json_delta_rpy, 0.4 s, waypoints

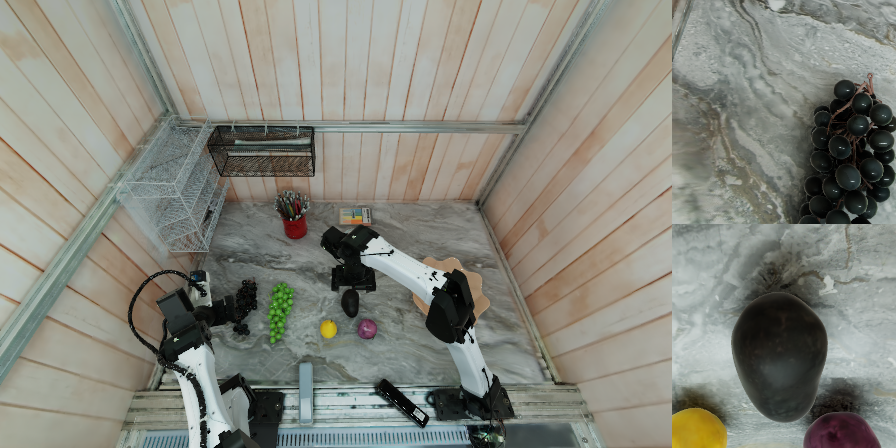R 288 9 120, -2 0 -100, -3 -100 0, 82. L 238 404 151, 70 11 -71, 17 -99 1, 91. Camera -91 66 910, 63 -1 -78, -2 -100 0

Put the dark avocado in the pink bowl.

{"right": {"position": {"x": 0.8, "y": 1.2, "z": -97.6}, "rotation": {"roll": -0.3, "pitch": -1.1, "yaw": -1.9}, "grip": 0.88}, "left": {"position": {"x": -0.1, "y": 0.0, "z": -0.2}, "rotation": {"roll": 0.1, "pitch": 0.0, "yaw": 0.1}}}
